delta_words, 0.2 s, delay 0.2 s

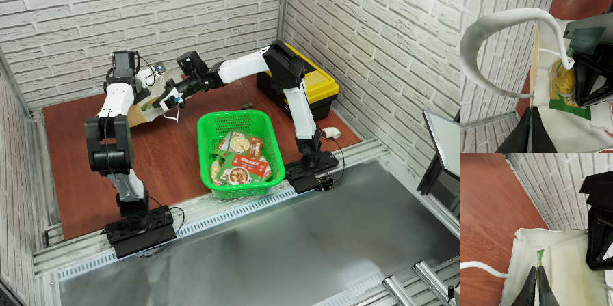R -253 834 1058, -88 43 -20, -47 -82 32, 3. L -307 768 1071, -6 58 81, 54 70 -46, 2. Camera 1025, 0 71 70, 100 0 0

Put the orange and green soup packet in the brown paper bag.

R right 31 up 18 near 6 tipnear 1 open 28 L right 0 close 2
